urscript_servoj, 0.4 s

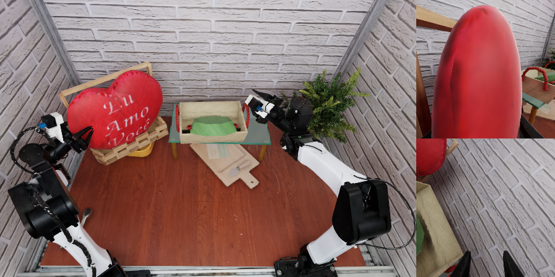R joints 9 91 69 24 -25 -52, 488 -157 350, 83 56 2, 33 -52 79, 36. L joints 35 110 61 74 71 -27, 448 423 273, 79 -60 14, -61 -79 6, 64. Camera -129 61 883, 63 -7 -77, -7 -100 4
servoj([0.1588, 1.5806, 1.2076, 0.4138, -0.4415, -0.9001]) # right
rq_move(157) # right
servoj([0.6134, 1.9243, 1.0633, 1.2935, 1.2343, -0.4689]) # left
rq_move(82) # left

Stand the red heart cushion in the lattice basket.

rq_move(160) # right
servoj([0.6148, 1.9294, 1.0658, 1.2958, 1.2353, -0.4773]) # left
rq_move(190) # left
